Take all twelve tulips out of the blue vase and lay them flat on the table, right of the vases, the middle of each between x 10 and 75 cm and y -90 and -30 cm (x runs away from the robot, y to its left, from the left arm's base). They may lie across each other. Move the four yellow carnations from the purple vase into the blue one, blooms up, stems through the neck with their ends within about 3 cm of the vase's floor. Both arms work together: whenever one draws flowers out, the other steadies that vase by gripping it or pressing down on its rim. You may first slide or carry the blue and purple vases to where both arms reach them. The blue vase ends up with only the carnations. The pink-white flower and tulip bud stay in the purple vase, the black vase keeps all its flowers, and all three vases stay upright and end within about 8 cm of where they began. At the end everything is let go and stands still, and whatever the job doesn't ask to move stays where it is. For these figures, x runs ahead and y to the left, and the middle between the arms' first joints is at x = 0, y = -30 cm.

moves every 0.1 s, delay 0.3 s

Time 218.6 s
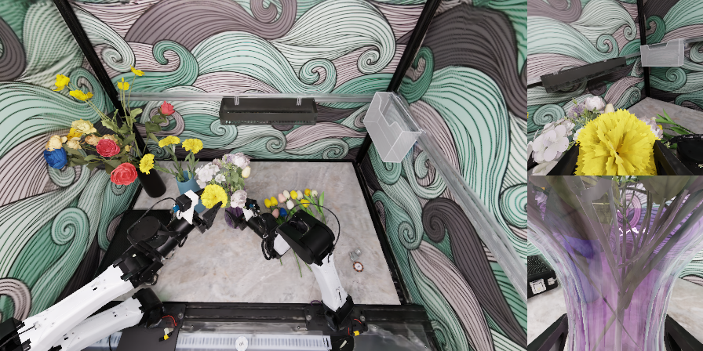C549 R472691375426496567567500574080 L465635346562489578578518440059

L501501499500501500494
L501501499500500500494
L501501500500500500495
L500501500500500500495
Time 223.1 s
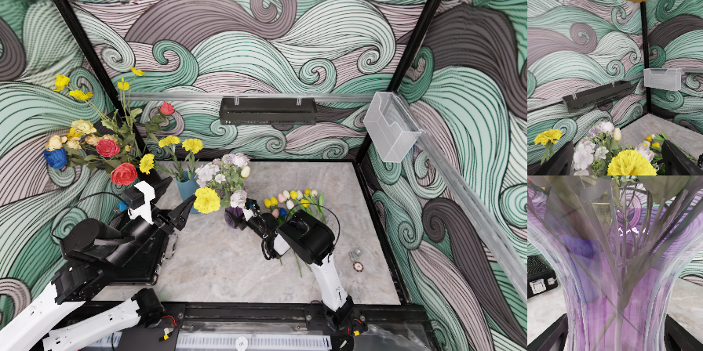C549 R472691375426496567567500574080 L454607331559482579581514443079

L500519495504503500500
L500521496503502500500
L499518497
L500514498
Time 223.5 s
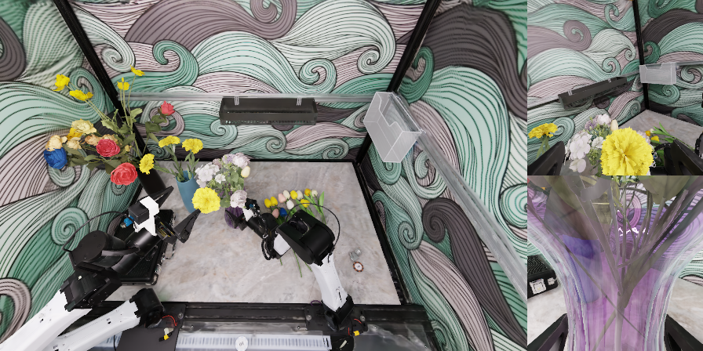C549 R472691375426496567567500574080 L453616329562481576579518441091

L500512499
L500511499
L500510499
L500509499
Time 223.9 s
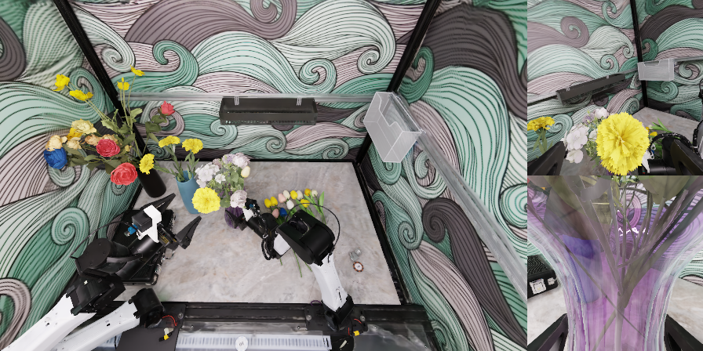C549 R472691375426496567567500574080 L453622328562480576578519440091

L500510499
L500510499
L501507499
L501504500
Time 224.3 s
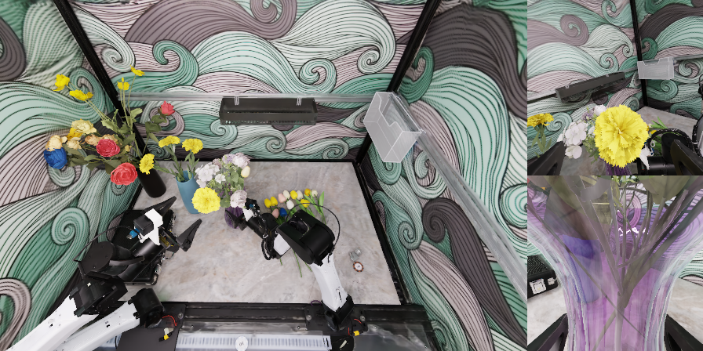C549 R472691375426496567567500574080 L452625328562480576578519440091

L501502500
L501502500
L501503500
L501503500
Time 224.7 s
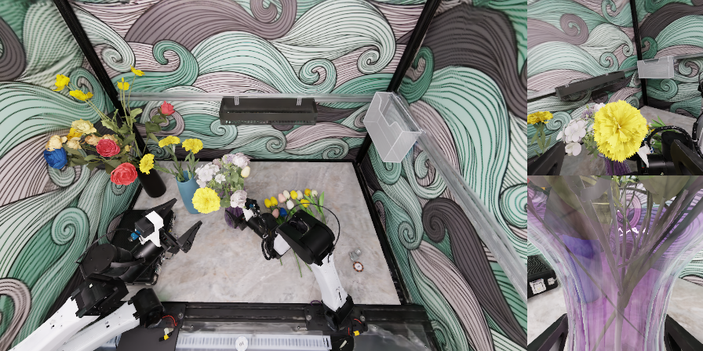C549 R472691375426496567567500574080 L452627327562480576578519441091

L501502500
hold
hold
hold
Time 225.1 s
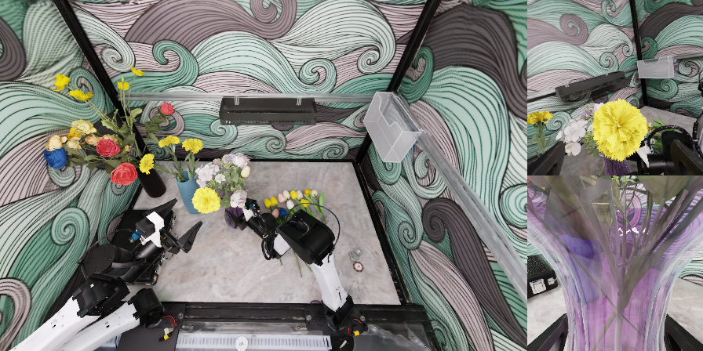C549 R472691375426496567567500574080 L452627327562480576578519441091

hold
hold
hold
L505504507
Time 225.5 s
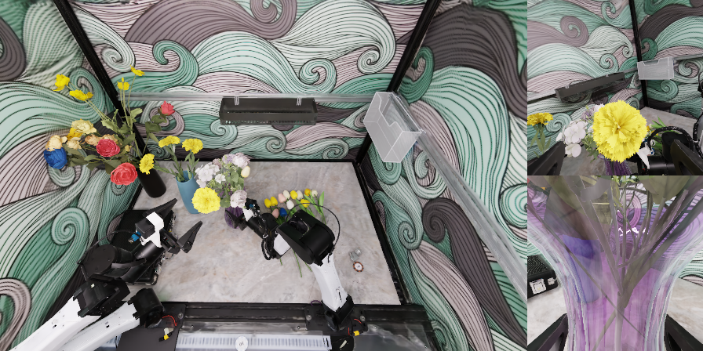C549 R472691375426496567567500574080 L452627327562479575578519441091

L510506514
L515508521501500501500
L517508524
L512503516
L510496512502501498500
